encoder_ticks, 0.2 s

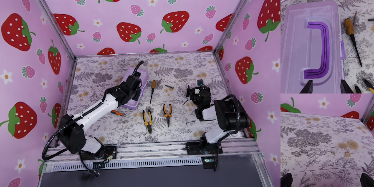R joints 1 92 14 60 6 -6, 372 -319 81, 95 -10 -29, -7 -99 12, 93. L joints -42 82 66 -35 -17 -9, 314 84 176, 63 -18 -75, -42 -90 -13, 38. Camera -166 48 971, 50 0 -87, -4 -100 -3
2063,3095,2213,2734,2115,1984,93,1566,2982,2794,1649,1853,1947,38

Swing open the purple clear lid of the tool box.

2063,3095,2213,2734,2115,1984,93,1545,3040,2763,1796,1808,1967,37
